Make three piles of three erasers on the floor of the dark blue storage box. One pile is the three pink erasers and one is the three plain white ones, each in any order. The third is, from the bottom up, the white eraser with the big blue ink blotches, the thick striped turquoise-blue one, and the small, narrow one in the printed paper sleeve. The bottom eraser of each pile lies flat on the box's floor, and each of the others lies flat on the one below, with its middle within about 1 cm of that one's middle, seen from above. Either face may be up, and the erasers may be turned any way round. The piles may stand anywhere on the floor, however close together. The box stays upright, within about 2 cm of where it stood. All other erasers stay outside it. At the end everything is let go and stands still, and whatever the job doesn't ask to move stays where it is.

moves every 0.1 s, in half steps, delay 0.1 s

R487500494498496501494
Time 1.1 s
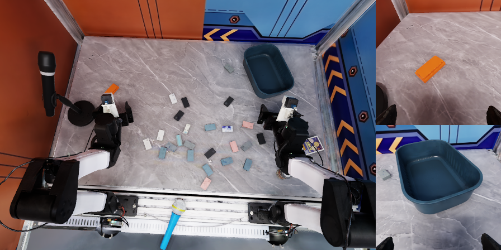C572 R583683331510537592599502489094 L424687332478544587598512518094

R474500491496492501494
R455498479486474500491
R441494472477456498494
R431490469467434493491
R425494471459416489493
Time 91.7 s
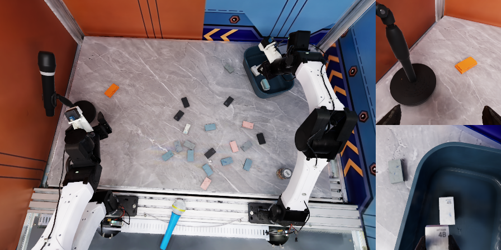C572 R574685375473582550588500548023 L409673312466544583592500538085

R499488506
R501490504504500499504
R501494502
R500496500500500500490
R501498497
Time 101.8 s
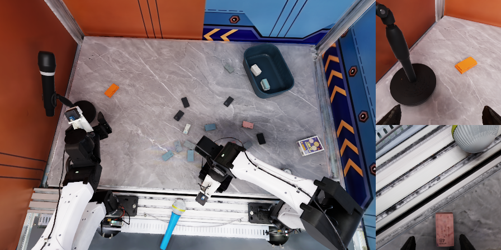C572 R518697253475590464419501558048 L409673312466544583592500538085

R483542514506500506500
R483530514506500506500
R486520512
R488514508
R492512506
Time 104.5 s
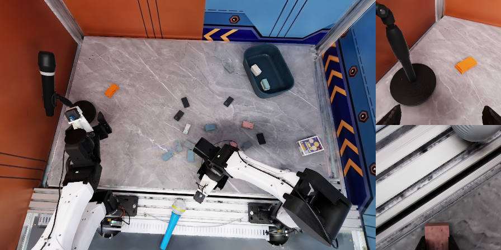C572 R515704254473590465419498558023 L409673312466544583592500538085

R505508504503500498493
R505502504503500498504 L514502496498502501494
R504496502 L528504491497504499494
R504480502503500498490 L559510477488516496491
R504462502 L583520462479526494494
R506428506502500499504 L597530450461542492491
R507394507 L602536447448554494494
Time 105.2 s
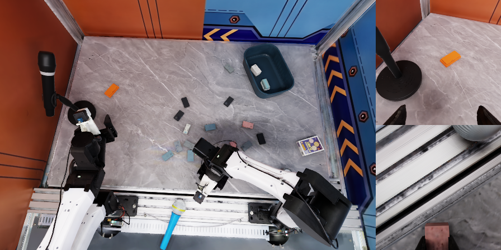C572 R516703254474590466419499558023 L419672310476546585596499527073

R523358531 L607538444436566497491
R543338546 L618546439431576501494
R577356576499506498500 L625554431426582508491
R601382587495508496500 L623556425427584513494
R613414591494526494500 L619550423431582519491
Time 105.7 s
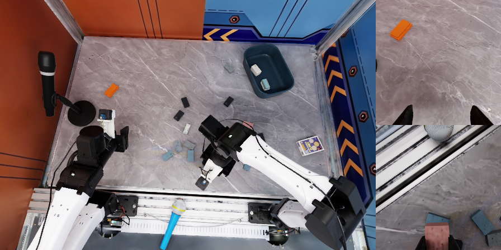C572 R518681268469591471422494563023 L439675303508573568599501486059

R613434591491542494500 L612542423437582525494
R599454583491560497500 L609538425442580532491
R586460582490574499500 L602534425447578535493
R574464583494586502500 L597536429454570535490
R568464587495594503500 L592538429459562537494
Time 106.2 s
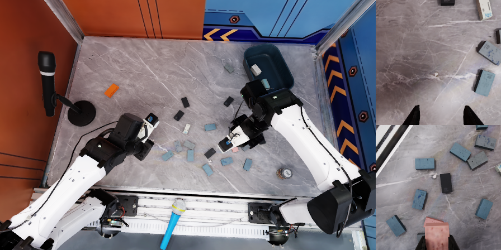C572 R538672291462591482451497587023 L464683292519594527578503437044

R563466595497598507500 L568536440471542529500
R560466604500600507500 L548532453482526519500
R560470612503602508500 L518524469490510514500
R559472614503604508500 L505518482494502509500
R564474618504606507500 L499512491496498508500
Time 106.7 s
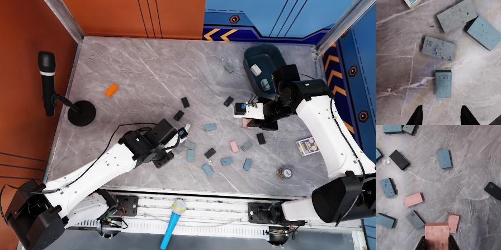C572 R551670310459591506511499599023 L478690283512599509559501419040

R569474622506606506500 L497506492497498507500
R573476624508608504500 L496504493
R574478626508608504500 L496504493
R577480627509610503490 L494504494
R579482630511610502504 L496504493
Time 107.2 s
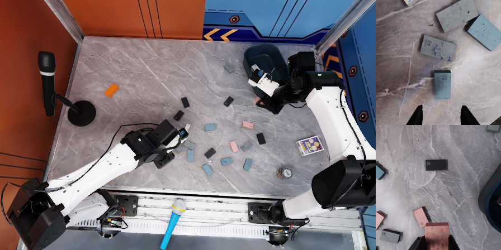C572 R564671331471592528569500573023 L478691283511599509559501420040

R583486628511612502500 L496502493
R585488628513612501500 L497502495
R588496629513612501490 L495500496
R591504629513610501490 L496498498
R588524624512594499504
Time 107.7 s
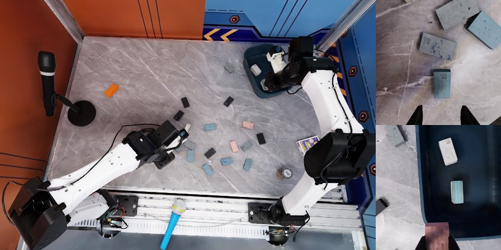C572 R577676354495592539599499516023 L478691283509599508559502420040

R584540615512580499500
R564542582511556498490
R548532554511536498490
R532504534512520497504
R525480534516512499500
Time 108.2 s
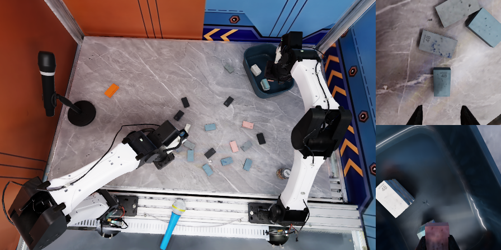C572 R587691370511593536598497478023 L478691282508599508559501420040

R521468532518508498500
R521470527515506497500
R519470526513504498500
R519472521512504497500
R519472521512504497500
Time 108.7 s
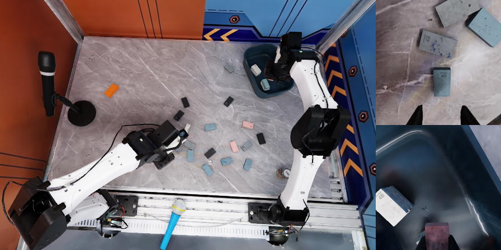C572 R587692371511592538597498476023 L478691282508599508559501420040

R519472521512504497490
R517472518511504498490
R512476514508502497504
R506484508
R499492503502500499490
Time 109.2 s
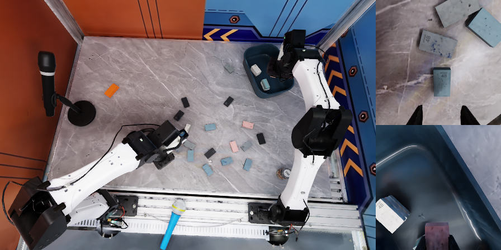C572 R590689374513590541596498474023 L478691282508599508559501420040

hold
R497498499500498500504
hold
R499498498500500500490
hold
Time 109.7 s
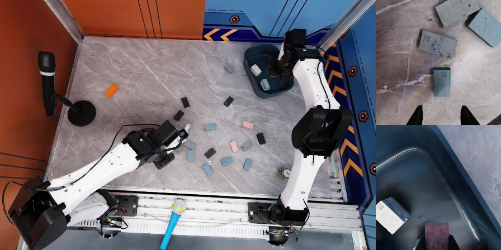C572 R590689374514590542596498473023 L478691282508599508559501420040

R499498498500500500504
R500506507 L504510502
R502512518500500500490 L508520504501500497500
R503538529 L509542506
R503572534496500501504 L508566504501498497500
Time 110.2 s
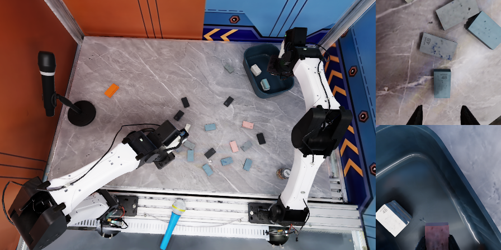C572 R590687376514589544596498473023 L479691283509599509559502420040

R502592518491500501500 L502576499
R501590509493500500490 L499570498
R499562503 L504550502
R499542503 L504538502
R501532502498500501504 L499530498
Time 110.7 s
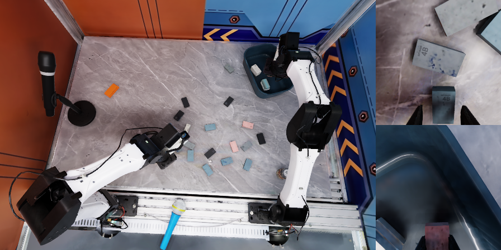C572 R590698380514589543596498473023 L479701284510599509560502420040

R501532497 L496524493
R500532493496500501490 L493522493
R500532493 L492522491
R500532493 L491522489
R499528491494500502504 L489522488496500505500
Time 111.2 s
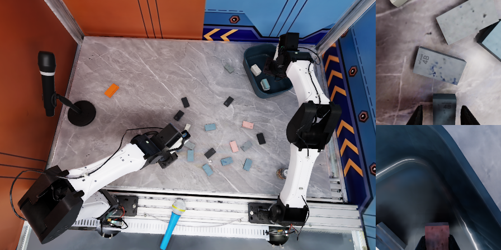C572 R590698381514589544596498473023 L480701285511599511560502420040

R500526493494500502500 L491518489
R500524493494500502490 L494510494
R500518493
R499508496
R499500498500500500504
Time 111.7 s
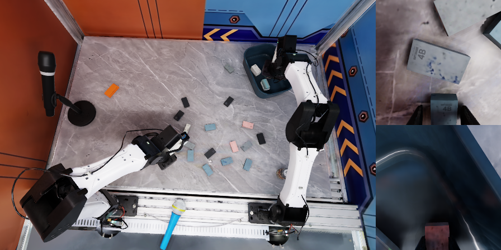C572 R590702380514590542596498473023 L479704284510599509560502420040

R500496500
R500496500500500500490
R498494501
R498494501
R500494500500500500504
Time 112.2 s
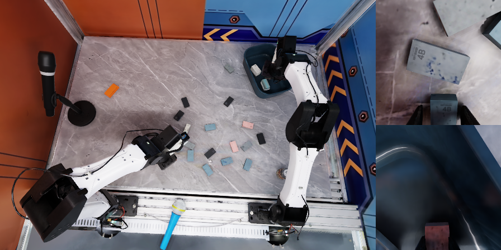C572 R590703380514590542596498473023 L479704284510599509560502420040

R500494500
R498494501500498500490
R498494501
R500494500
R501494502500500500520 L499500498500500500476
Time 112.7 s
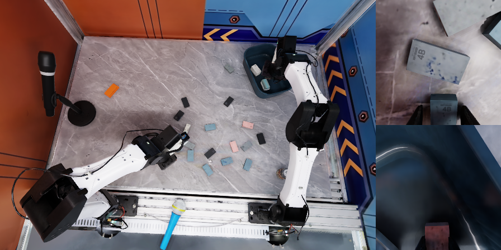C572 R590702380514590541596498473023 L479704284510599509560502420040

R499494503502500499520 L499500498500500500476
R499496503503500501514 L500500500500500500487
L501498502500500500493
L501498502500500500493
L501498502500500500493
R501484502 L501496502
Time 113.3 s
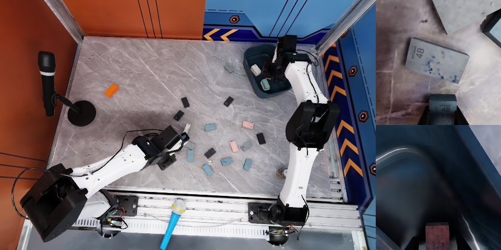C572 R590702380514590541596498473041 L479704283510599509560501420024

R500468500 L501494502
R496424491500496500500 L501476502
R493378483502492499500 L501458502
R478354452503468498500 L498448501500478500490
R464338421506444498500 L501440504502458496490
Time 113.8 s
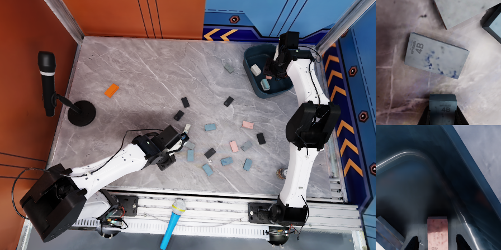C572 R590696379513591541597497476041 L479703283508599508560501420024

R448352390509420499500 L494432506502432496490
R441376383512406499500 L487426506502414496490
R435422380512398499500 L476426511502404496490
R430456381513392501500 L466430513501402497490
R425482380511390502505 L461456514500418500490
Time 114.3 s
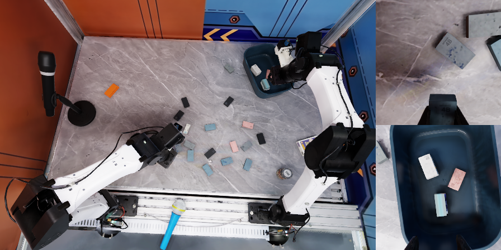C572 R581675356492590543597498522041 L478692284506599511587500450023

R422488376512388504505 L463480513500436500490
R422494379514388507505 L469498511503456501490
R420504373514386507500 L478504510503472501490
R423528373511394509500 L484504506503482501490
R427548373508400509500 L490500507504488499490
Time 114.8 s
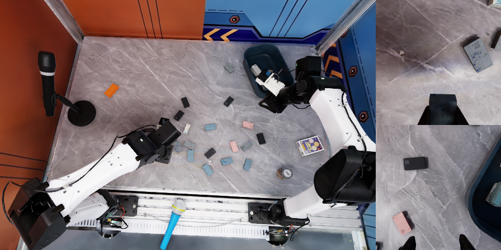C572 R569679332465589530564499577048 L474690284502599511598500479023

R440552403507426510500 L492496510504492499490
R451548434508448509500 L492496510504494499490
R467526472512470507500 L492496510504494499490
R477512491512482507500 L492496510504494499490
R482496498509490506500 L493496507
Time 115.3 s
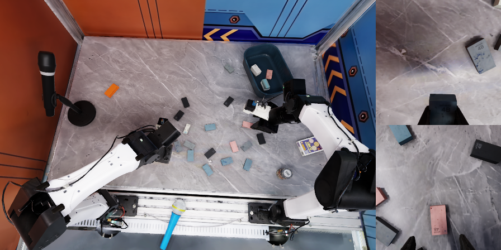C572 R562691316455588516533500595048 L473690285502599511598500482023

R485490496504494507500 L496496505
R484490491502496506500 L499496503
R484490487499496506500
R486490486499496506500
R484490484497496507500
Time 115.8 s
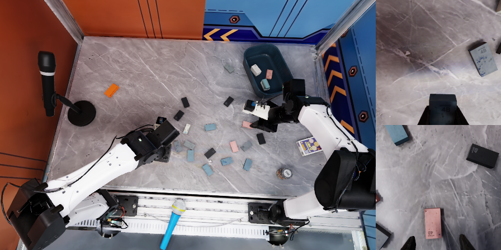C572 R561692318454587518531496595048 L473690285502599513599500483023

R487490484499496506500
R492490488
R494492492
R497496495
hold
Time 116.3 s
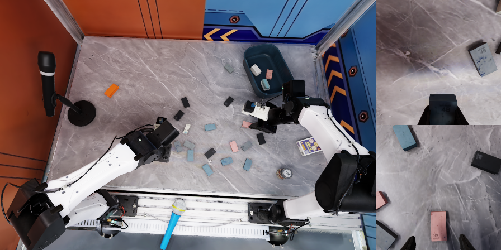C572 R560690316452586517529497596048 L473690285502599513599500483024

hold
hold
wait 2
R502512503 L500510500
R502522506 L501522502
R501546509 L501546502
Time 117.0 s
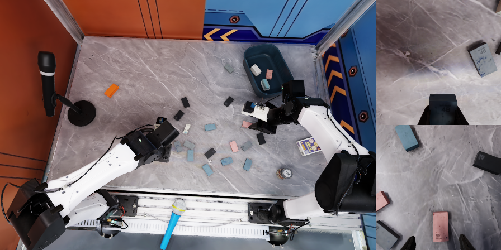C572 R559690315451586517529498596048 L473690285502599513599500483024

R501566512 L502564503
R501574512 L503566505
R501572512 L506560508
R502554513 L509540511
R501540516 L509530511
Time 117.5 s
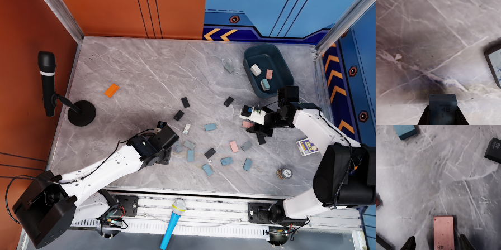C572 R559699315451586516529498596048 L472700285501599512599501483024

R502530513 L506520508
R501526509 L502516503
R501524504 L501512502
R501522502 L499512498
R501522502 L496514498
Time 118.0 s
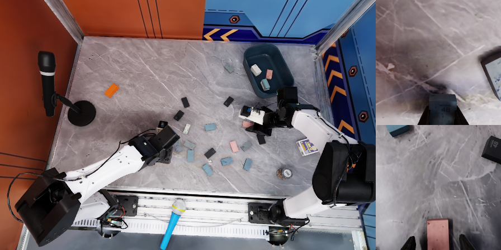C572 R559701317451585519529496596048 L473702286503599514599499483024

R501522502 L496514498
R500520500 L496512498
R501510502 L499506498
hold
hold
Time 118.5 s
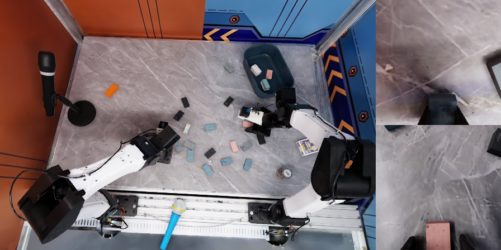C572 R559704317451586517529497596048 L473703286502599513599500484024

hold
hold
R500500500500500500468 L500500500500500500524
R500500500500500500468 L500500500500500500524
R500500500500500500483 L500500500500500500516
R500500500498500501493
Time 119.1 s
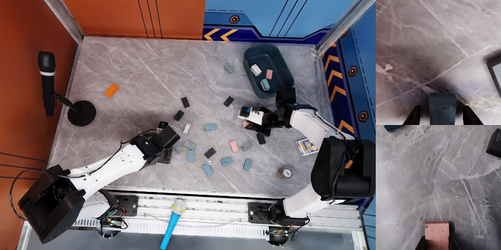C572 R559703317451586517529497596023 L473703286502599513599500484046

R500500500500500500493
R500500500500500500493
R500496500 L500486500
R500494500 L500474500
R500478500 L502448499501520502500
R502460499 L508422502503540501500
R506424506500504500490 L522404507503570498500
R513392516503508501490 L529406507502590499500
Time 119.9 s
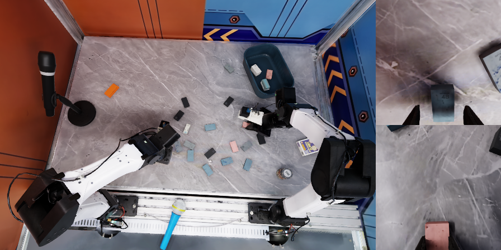C572 R559703316451586515529500596023 L473698286502599513596502474046

R528364542506534501504 L539428508499604503506
R538354557504560499500 L549444508498610504506
R553376573501584502490 L559468509498610504508
R563400583498596501490 L563488508495610503505
R570426595496604501504 L554506505497590502508
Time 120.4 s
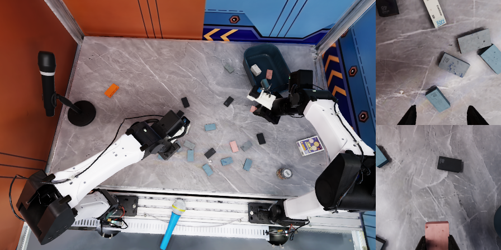C572 R564682327456585529552498585022 L482687291508599512566504425055

R575440606498610501500 L547512502497572499506
R579456618500612500490 L536510500498546497500
R580476624500614500490 L533506502500530493500
R583494628502614499504 L529496504501518490500
R585498631506614498500 L527490504501512490500
